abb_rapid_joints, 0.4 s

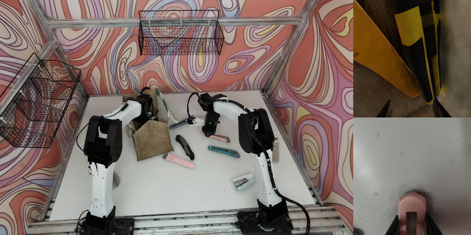R joints 21 135 108 -63 1 -50, 424 -149 13, 0 0 -100, 94 -33 0, 31. L joints -16 126 99 -60 19 -21, 397 128 45, -6 -32 -95, 9 -94 32, 48. Camera -110 46 827, 62 -3 -78, -5 -100 0
T_ROB_R: MoveAbsJ [20.6,134.6,107.9,-63.2,0.5,-50.3], vmax, fine, tool0;
T_ROB_R: g_MoveTo 30.9;
T_ROB_L: MoveAbsJ [-16.4,126.2,98.8,-59.9,19.0,-21.1], vmax, fine, tool0;
T_ROB_L: g_MoveTo 47.9;

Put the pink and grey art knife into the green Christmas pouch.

T_ROB_R: MoveAbsJ [20.7,135.3,108.3,-63.9,0.7,-49.7], vmax, fine, tool0;
T_ROB_R: g_MoveTo 19.4;
T_ROB_L: MoveAbsJ [-16.3,126.3,98.5,-60.5,19.1,-20.9], vmax, fine, tool0;
T_ROB_L: g_MoveTo 48.9;
